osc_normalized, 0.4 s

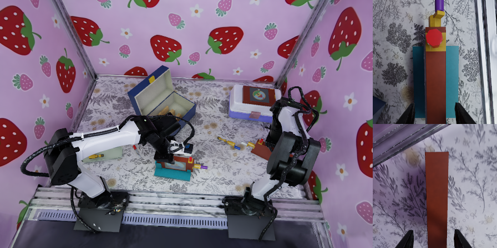R 238 -425 114, -11 -22 -97, -88 48 -1, 44. L 158 20 133, -2 -36 -93, -99 12 -2, 44. Camera -194 -42 911, 56 1 -83, 4 -100 1

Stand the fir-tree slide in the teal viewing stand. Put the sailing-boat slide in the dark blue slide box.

[-0.015, 0.004, -0.051, 0.000, 0.000, 0.000, 0.05, -0.009, 0.006, -0.052, 0.000, 0.000, 0.000, 0.04]
